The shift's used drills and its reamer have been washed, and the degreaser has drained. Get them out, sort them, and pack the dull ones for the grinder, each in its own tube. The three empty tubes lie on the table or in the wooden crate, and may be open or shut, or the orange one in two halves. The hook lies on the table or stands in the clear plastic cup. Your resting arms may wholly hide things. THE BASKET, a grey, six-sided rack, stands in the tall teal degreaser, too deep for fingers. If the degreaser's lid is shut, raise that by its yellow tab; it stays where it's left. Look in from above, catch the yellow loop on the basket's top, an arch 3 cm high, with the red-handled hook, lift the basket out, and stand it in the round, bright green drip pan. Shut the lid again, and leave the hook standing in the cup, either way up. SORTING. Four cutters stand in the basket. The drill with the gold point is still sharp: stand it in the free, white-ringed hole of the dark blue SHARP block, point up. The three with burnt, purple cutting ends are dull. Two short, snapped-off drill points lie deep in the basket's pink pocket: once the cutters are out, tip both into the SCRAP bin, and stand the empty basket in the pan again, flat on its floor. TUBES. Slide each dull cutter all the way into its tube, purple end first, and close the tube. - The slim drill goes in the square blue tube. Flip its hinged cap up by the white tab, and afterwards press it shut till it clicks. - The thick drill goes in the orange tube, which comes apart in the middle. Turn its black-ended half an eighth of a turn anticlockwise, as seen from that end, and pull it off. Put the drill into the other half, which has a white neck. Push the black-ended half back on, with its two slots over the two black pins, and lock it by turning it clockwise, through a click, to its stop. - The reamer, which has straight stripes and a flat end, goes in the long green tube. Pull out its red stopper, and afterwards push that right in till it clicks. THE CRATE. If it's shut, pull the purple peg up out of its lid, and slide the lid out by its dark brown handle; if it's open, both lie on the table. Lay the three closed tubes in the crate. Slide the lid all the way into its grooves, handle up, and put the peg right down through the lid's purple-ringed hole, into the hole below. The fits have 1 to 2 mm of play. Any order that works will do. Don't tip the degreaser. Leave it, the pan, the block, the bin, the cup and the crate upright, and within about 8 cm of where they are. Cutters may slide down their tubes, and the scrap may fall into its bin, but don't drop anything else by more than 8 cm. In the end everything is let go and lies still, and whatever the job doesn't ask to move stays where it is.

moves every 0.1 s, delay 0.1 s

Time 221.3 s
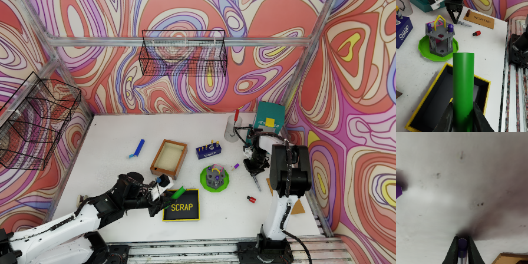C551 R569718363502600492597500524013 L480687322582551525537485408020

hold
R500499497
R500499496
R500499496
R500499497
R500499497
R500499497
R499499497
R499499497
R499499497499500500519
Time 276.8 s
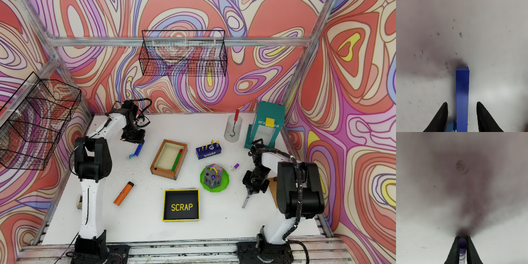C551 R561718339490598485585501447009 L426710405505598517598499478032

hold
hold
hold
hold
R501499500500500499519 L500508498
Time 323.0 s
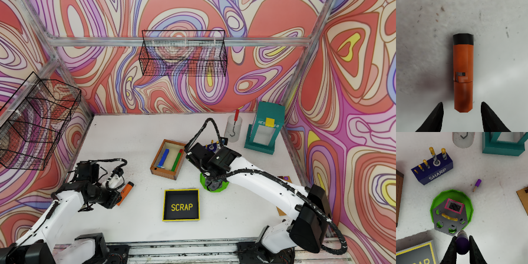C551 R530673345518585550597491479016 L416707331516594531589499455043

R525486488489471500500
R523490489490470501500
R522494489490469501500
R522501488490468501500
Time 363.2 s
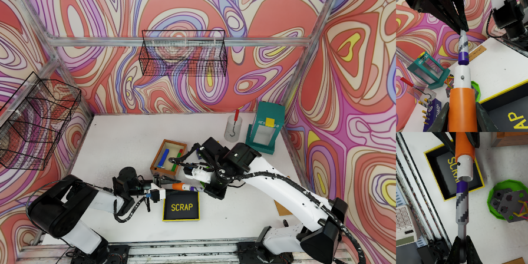C551 R511669321473596505534504594009 L485682332600505506502563423028

R502501501
R502502501
R502501501
R501501501
R502501501
R502501501
R501501501
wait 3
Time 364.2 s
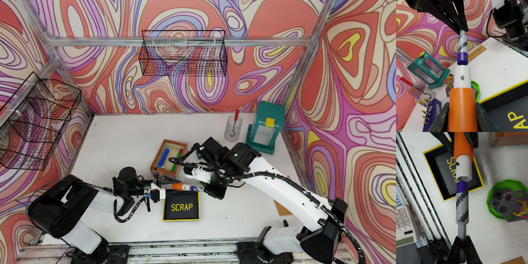C551 R511669321474596506535504594009 L485682332600505506502563422028

hold
R497503501
R493505503
R490506505
R487506505
R483506505
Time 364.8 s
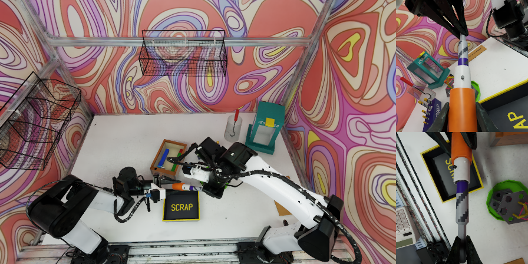C551 R510671323476597505536504593009 L485683332600506507501562421028

R478507506 L501497499
R473507507501499503492 L501494498503501498490
R471506507501498504492 L502491498505501497490
R469504507501497506492 L502487497506502496490
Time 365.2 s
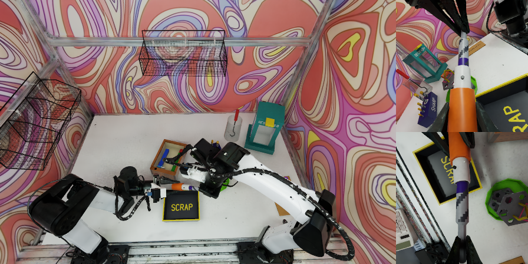C551 R509674324481598506538502593009 L484686333599509509502558419028

R470502506501497507492 L503484496507503496490
R468502506500496508492 L504483495507504495490
R467503505500496509492 L504482494508505495490
R471503505500497507492 L503485495506504496490
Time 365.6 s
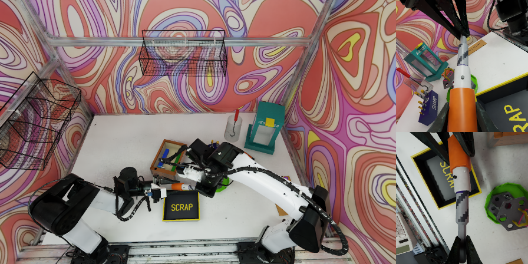C551 R506675325481598506537501593009 L484686333599509510503559419028

R471503505500497507492 L503485496506504496490
R469504506500497507492 L503485496506504496490
R469505506500497508492 L503485495506504496490
R469505505500497508492 L504485495506504496490
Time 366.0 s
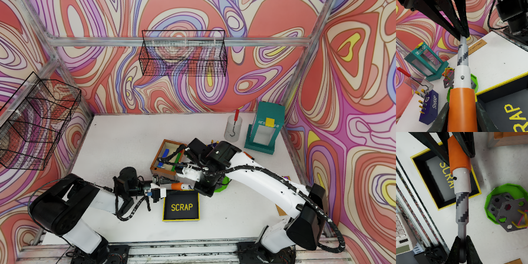C551 R505675325482598506537501593009 L483686334599509510503559419028

R470505504501497508492 L504485494506504496490
R470504504501497508492 L504485494506504496490
R470504505501498509492 L504484494506504496490
R470504505500498509492 L504484495506504496490
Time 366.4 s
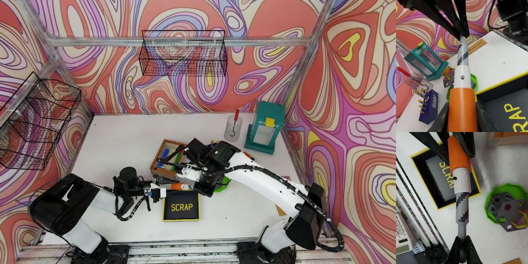C551 R505675325482598506537501593009 L483686334599510510503559419027

R470504505500498509492 L504484495506504496490
R470504505500498509492 L504484495506504496490
R470504505500498509492 L504484495506504496490
R470504505500498509492 L504484495506504496490
R470504505500498509492 L505484494506504496490
R470504505500498509492 L505484495506504496490
R470504505500498509492 L505484495506504496490
R470503505500498509492 L505483495506504496490
R500500500500500500492 L505483495506504496490
L505483495506504496490
L504483495506504496490
R498501501 L504484496506504496490
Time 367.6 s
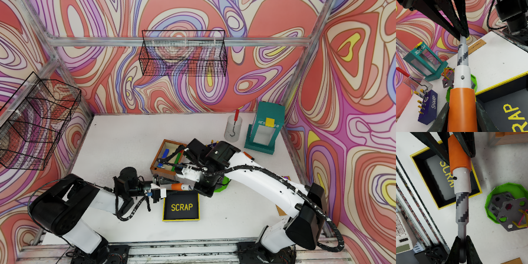C551 R506674325482598506537501593009 L484685333599509509502559420027

R497503502 L503486497506503496490
R497504503 L502488497505503497490
R496505503 L502489498504503497490
R496506503 L501491498504503497490
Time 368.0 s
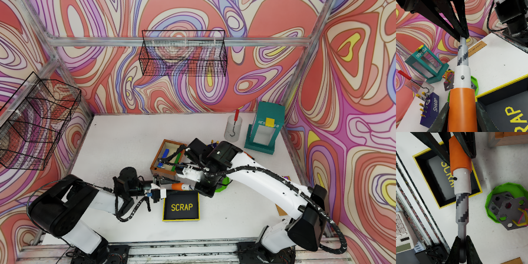C551 R506673324481598506537501593009 L484684333599508509502561421027

R497507503 L501492498503502498490
R498508503 L500496499
R507510501499501494492 L496508501496498502490
R511511500498501492492 L496511503495497503490
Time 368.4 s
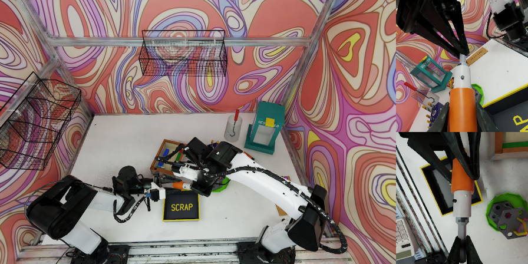C551 R501672325475597507535502594009 L486680332600503505501566425028

R511510499498501493492 L496511502496497502490
R511509499498501493492 L496510502496498502490
R511508499499501493492 L497509502496498502490
R512507499499501493492 L498508501497498502490
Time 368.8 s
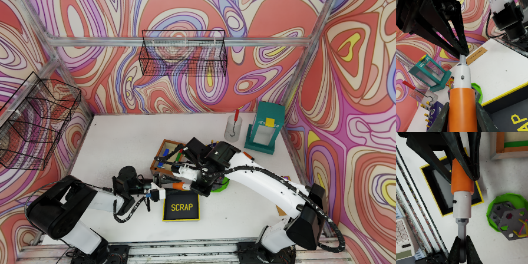C551 R501673325475597506535503594009 L485680332600504505501565424028

R512507499499501493492 L498507501497499502490
R512506499499501493492 L499507501497499501490
R513505499500501493492 L499506501497499501490
R513505499500501494492 L499505501
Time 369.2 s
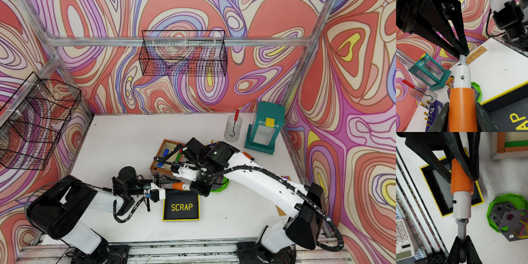C551 R501674325476597506535503594009 L485681332600504506501564423028

R513504499500501494492 L499504501
R513504498500501494492 L499504501
R512504498500501494516 L499504501
R512503498500501494516 L499503501
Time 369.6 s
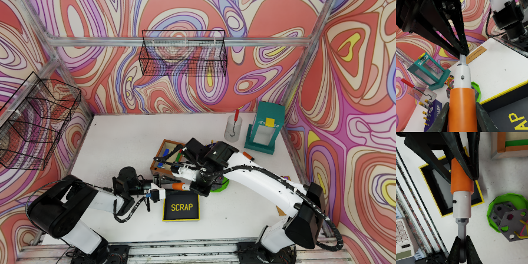C551 R505676325483598506536501593017 L485680332600503505502565424028

R510502499500501496513 L499502500
R488492501500500507500 L500509501496499503490
R477488503501499513500 L500511501495498504490
R475488503501499514500 L500511502495498504490
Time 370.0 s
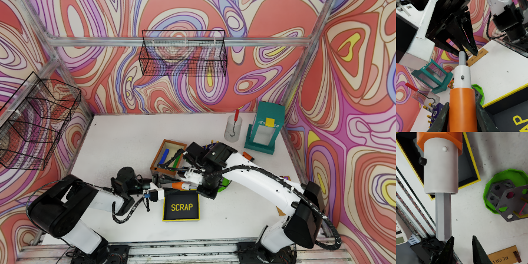C551 R510678324494600505537497593023 L485680332600503505502566425028

R490476497501499514500 L500509502496498503490
R507465492501499512500 L500506502497498502490
R511468492501499509500 L500504501
R508478492500498506500
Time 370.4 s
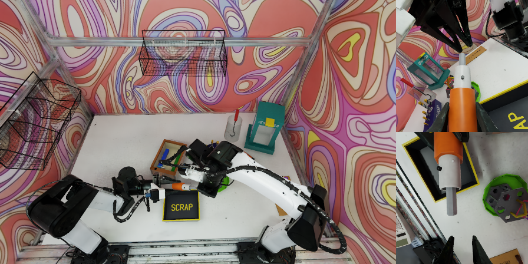C551 R512671324485599508539498592023 L485682332600505506502563422028

R500493493498497503500
R497500495497497502500
R496500497498497502500
R495500497498497503500
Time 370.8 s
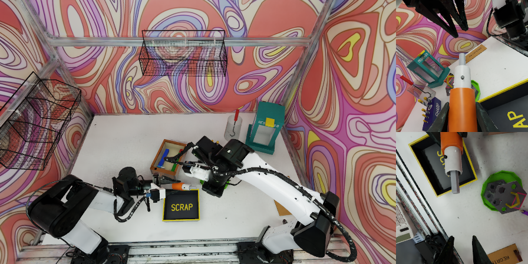C551 R513669323484598508538499592023 L485682332600505507502562422028

R496500498498498502500
R497500499
R498500500
hold
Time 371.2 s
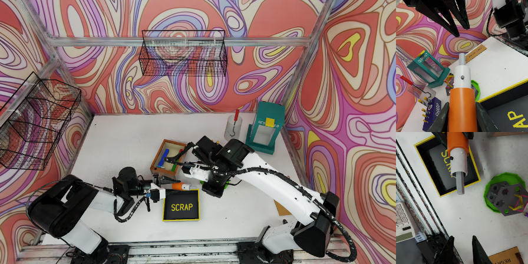C551 R512669322483598506537501593023 L485682332600505507502563422028

hold
hold
hold
hold
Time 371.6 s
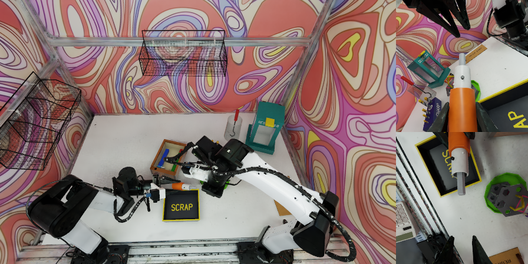C551 R512669322483598505537502593023 L485682332600505507502563422028

hold
hold
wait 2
R511506507502501503520
R523513513504502506520
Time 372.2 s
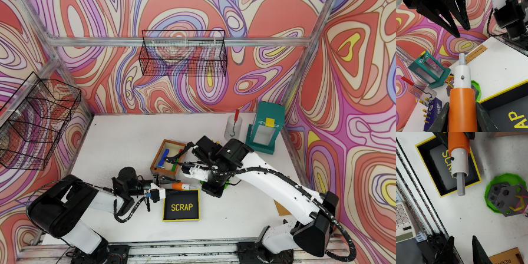C551 R512669323482598506537501593033 L485682332600505507502563422028

R532519515505502507511
R533518514506501509500
R529517516507499510500
R527518516506498510500
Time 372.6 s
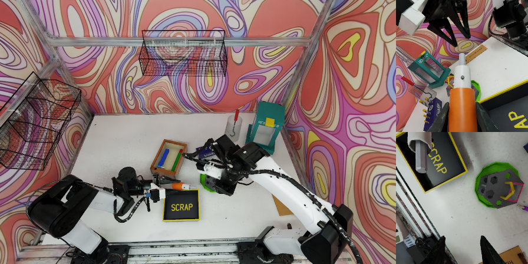C551 R525675329477597511545501589043 L485682332600505507502563422028

R526519517506497510500
R526518517507496511500
R525518517507496511500
R523517519508495511500
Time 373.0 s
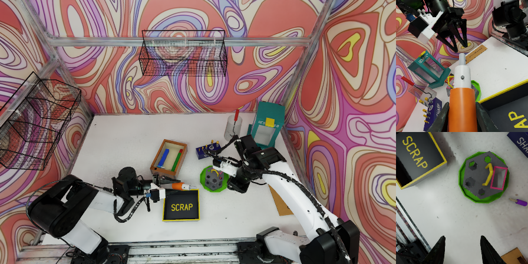C551 R537682335470594516550501587043 L485682332600505507502563422028

R520517521508495511500
R518516521508495510500
R517517524507495510500
R516518527507495510500
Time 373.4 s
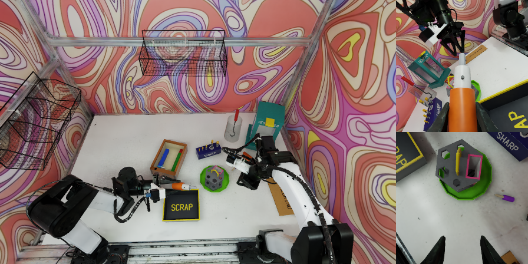C551 R546687342462590523551500586043 L485682332600505507502563422028

R514517527506496509500
R513517529506496509500
R511515531506497509500
R512513533507498509500
